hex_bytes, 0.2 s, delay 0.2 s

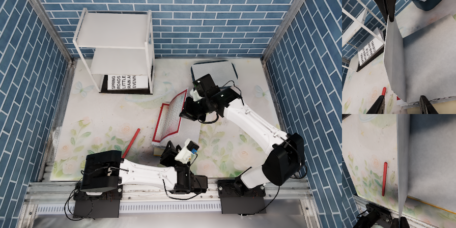R 62 766 396, -58 81 12, 79 59 -17, 2. L 26 805 273, -5 38 92, 78 59 -20, 40. Camera 963, 2 89 46, 100 -2 0

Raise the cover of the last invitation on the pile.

7FE7FA800800800800FFF7FB8048048008008008F5
